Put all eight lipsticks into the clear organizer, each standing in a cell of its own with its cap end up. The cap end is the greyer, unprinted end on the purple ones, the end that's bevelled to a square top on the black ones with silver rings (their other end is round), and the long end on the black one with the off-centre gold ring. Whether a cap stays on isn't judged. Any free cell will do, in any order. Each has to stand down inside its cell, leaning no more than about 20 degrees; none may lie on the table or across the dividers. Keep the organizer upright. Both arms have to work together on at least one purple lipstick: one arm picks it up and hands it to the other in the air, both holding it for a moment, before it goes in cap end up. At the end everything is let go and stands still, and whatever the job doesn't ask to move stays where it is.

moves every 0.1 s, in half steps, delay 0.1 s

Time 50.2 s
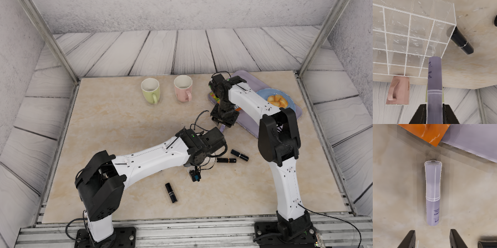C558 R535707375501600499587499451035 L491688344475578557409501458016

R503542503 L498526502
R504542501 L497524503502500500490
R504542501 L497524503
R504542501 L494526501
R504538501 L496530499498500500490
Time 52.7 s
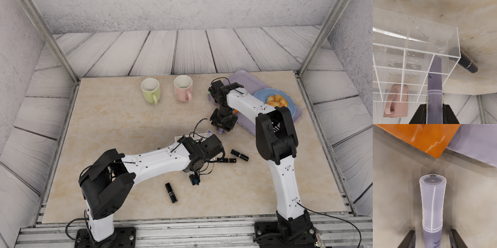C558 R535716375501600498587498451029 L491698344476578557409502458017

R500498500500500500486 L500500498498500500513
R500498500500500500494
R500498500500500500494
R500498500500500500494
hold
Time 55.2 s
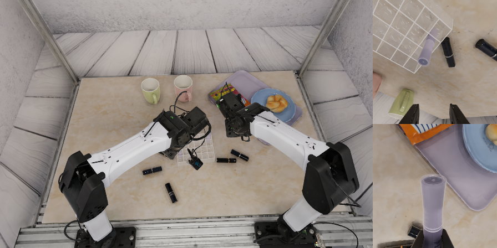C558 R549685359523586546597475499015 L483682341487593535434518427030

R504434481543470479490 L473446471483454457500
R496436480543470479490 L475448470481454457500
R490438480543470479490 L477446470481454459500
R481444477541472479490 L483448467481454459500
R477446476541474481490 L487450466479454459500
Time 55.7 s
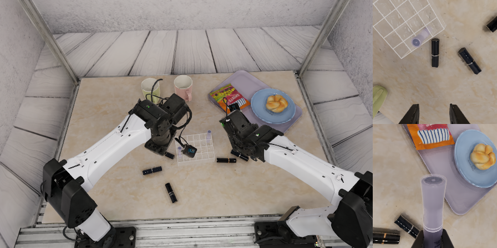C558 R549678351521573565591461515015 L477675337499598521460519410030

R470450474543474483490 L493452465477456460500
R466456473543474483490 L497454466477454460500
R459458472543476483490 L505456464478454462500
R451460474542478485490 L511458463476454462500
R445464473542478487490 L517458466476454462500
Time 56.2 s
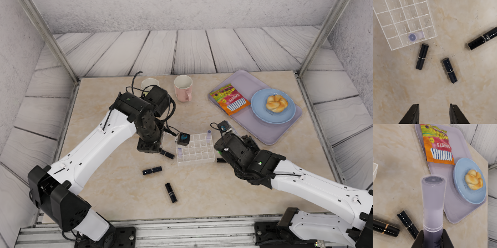C558 R542675341513558580579444527015 L474671332514599508489510401030

R445466473543478489490 L522458469476454462500
R443468471543478491490 L528462469474454463500
R439468472543480493490 L535462470474454463500
R435468473543480493490 L541466471472454463500
R433472475542480493490 L543468472472454463500
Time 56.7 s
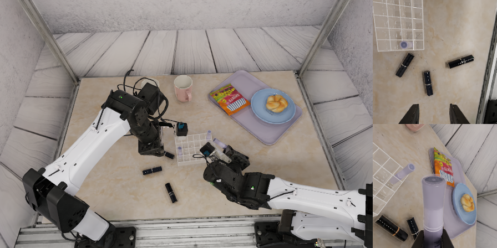C558 R531675333501541591563429532015 L477668328529596497516492402030

R434480477539480492490 L545472472470454463500
R436480477540478494490 L546478474468454464500
R454474487531486502490 L535480482478466472500
R457468489529486504490 L536482486478468472500
R457464489530486506490 L536482488478470472500
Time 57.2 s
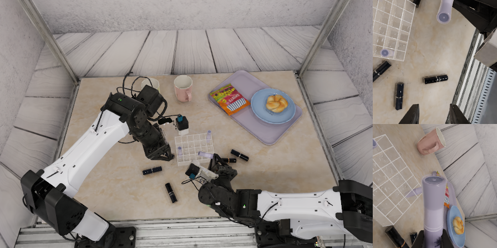C558 R520678328488526596547416529015 L483667323544589488536471411030

R460472486526488505490 L532484489480472476500
R465476487525486503490 L531482491480472476500
R469470490524486505490 L531480491482474475500
R473470489522486508490 L529482492482476475500
R475470489518488508490 L523480495487480478500
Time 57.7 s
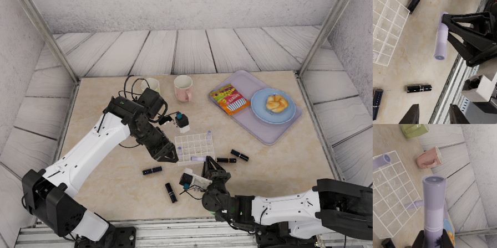C558 R514679326479516596536410523015 L488667321553583484546455423030

R475468489518484508490 L523482495485478477500
R475472489520480506490 L523482495480476476500
R477476488519480504490 L523484493478476474500
R479474490519480504490 L522480497480478476500
R482468492518480508490 L520480498482480475500
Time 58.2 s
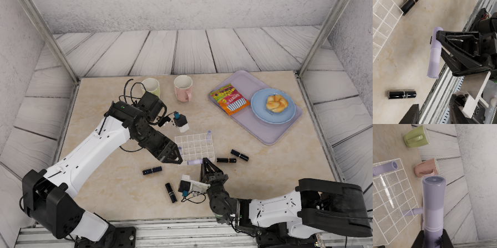C558 R511679324471509595527405518015 L491668319561576480551442437030

R489466494515484511490 L516478499490486480500
R491470496509490514490 L510478500496490482500
R493470497505494515490 L508476500501494485500
R496476499503498516490 L506478499503496487500
R498480498503498516490 L504480499504498489500
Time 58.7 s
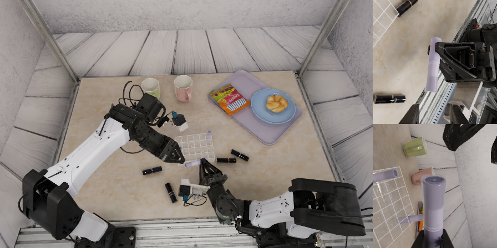C558 R510678323464505593524404514015 L493668319567572479553435445030

R498478498503498516490 L504480499504498489500
R498482498503498514490 L504484499504498491500
R500488500502500510490 L502490500503498495500
R500496500 L502496500
hold
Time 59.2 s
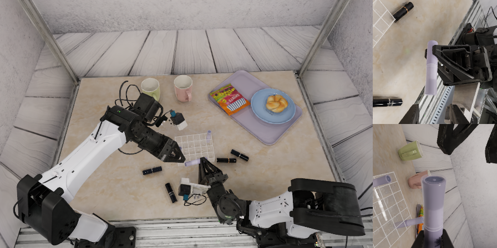C558 R509675323463501593530406513015 L493666319570569481550434445030

hold
hold
hold
L501504504500504498510
L502506510500504498510
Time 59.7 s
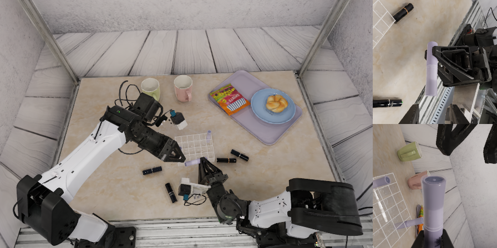C558 R509675323463501593531406513015 L494665319570569482550434445032

L511516506500504498505
L521524504
L521524502
L524526499
L524526497
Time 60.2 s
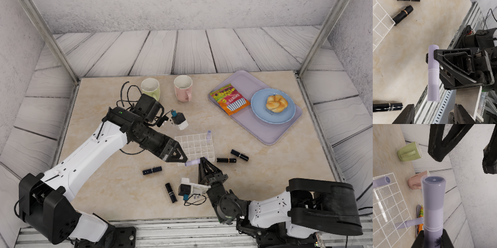C558 R509675323463501593531406513015 L495667320571568482549433444040

L524526497
L522524497
L520524500
L518524500
L516524501
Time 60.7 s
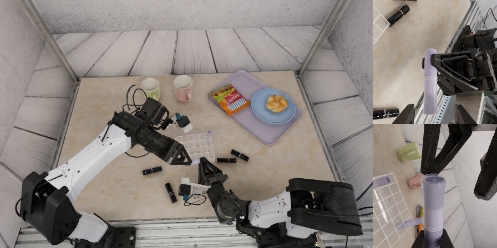C558 R509675323463501593531406513015 L498669319572567481548432444040

L516524501
L513522501
L509520504
L505518505
L505518503
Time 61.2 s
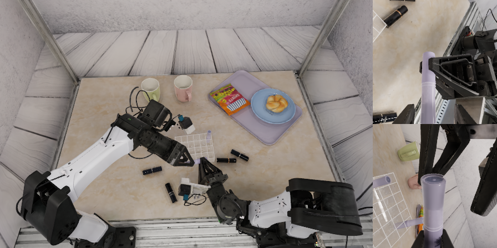C558 R509675323463501593531406513015 L500671318573566481547432444040

L503516503
L503516503
L502516502
L500510502
L500504502
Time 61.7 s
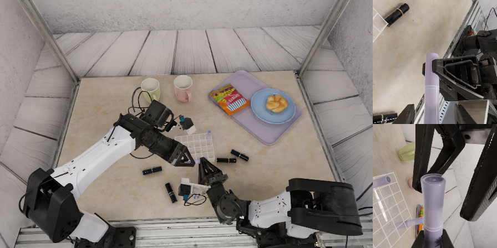C558 R509675323463501593531406513015 L501672318571567480548432445040

hold
hold
L500500500500500500469
L500500500500502500469
L500500500500502500484
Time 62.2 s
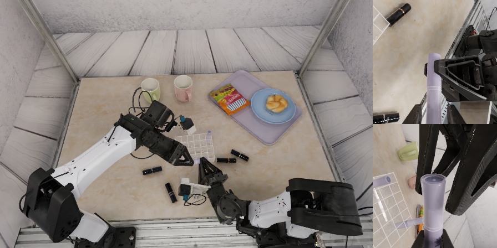C558 R509675323463501593531406513015 L500673319571568481549433444021

L500498498500502498494
L500498498500502498494
L500498498498500498494
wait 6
R500498500500500500520
R500498500500500500520
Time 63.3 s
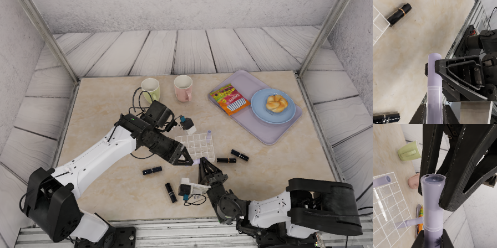C558 R509675323463501593531406513017 L500673319571568481549433444016

R500498500500500500516
hold
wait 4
R513500493
R528504488
R552510477 L490488502
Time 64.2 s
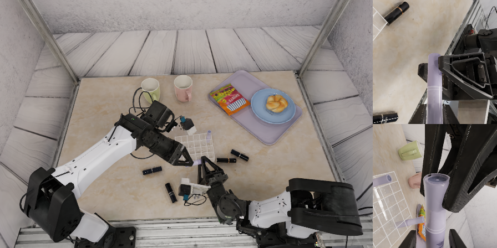C558 R510676323463502593529405513034 L501673318571567480548432445016

R569514467 L482476500
R555506470494502509500 L480474500513508505490
R537500482489506517500 L482470504524514509490
R518498488482510522500 L488472509538522514490
R512514487477512517500 L486480513543526521490
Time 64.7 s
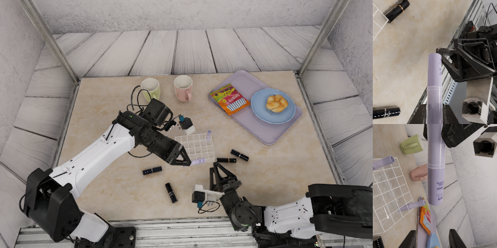C558 R520677318463503593532407515034 L499671318569570480548435441016

R505522485475512516500 L485488515546530525490
R501524485473514516500 L488496519545534527490
R499530484472514514500 L487504523544534532490
R499532484472514514500 L487508527544534532490
R496534480473514516500 L486508530544536532490
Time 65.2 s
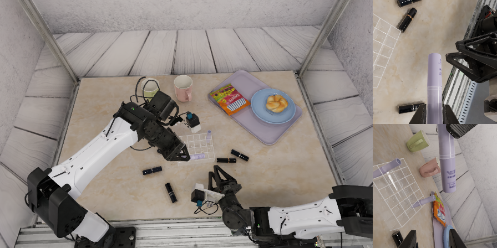C558 R518678315467513594543414527034 L498667322557581487542458420016

R496532480473516516500 L487506533542538532490
R492532479475516518500 L490506539542538532490
R492534479475518516500 L490506541540540534490
R491536477477518515500 L490508539538540535490
R489532478477518515500 L490506541538540535490
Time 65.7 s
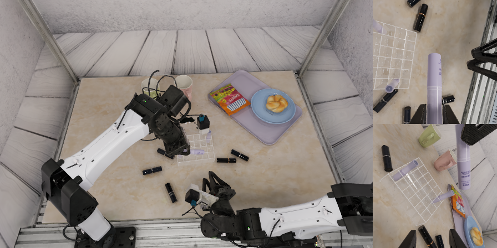C558 R514682311471525592554425538034 L498668328542591495527483405016

R485532477477516517500 L491508543536540535490
R482532475475514518500 L491508543536542535490
R478534474475514518500 L491510545534542536490
R476534472473514518500 L491510545535542538490
R474534473473514516500 L492510547533542538490
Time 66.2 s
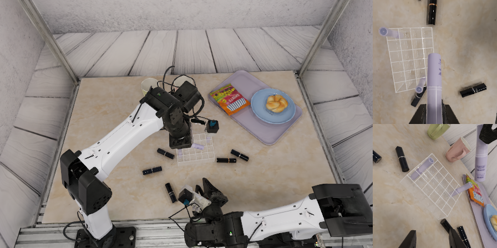C558 R508687307475536590565437543034 L499670335525597505504504400016

R474536473475514516500 L493508546531544538490
R472536473475512516500 L493508546531544538490
R472536473475512516500 L493510544529544541490
R470534476475512516500 L493510542527542541490
R468534474475512516500 L493510542527542541490
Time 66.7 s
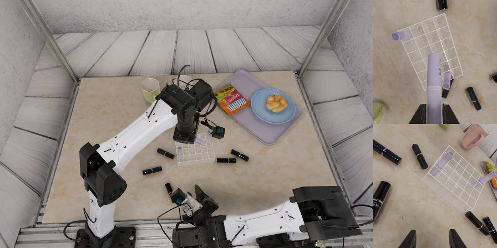C558 R501692303476547585574453547034 L500672344510598517476519405016

R468534474475512516500 L492510540526542544490
R472536475474512514500 L492510540526542544490
R475534477474512514500 L494508540526542544490
R475534479474512514500 L492510539524542544490
R475534481474512514500 L493508536524542544490
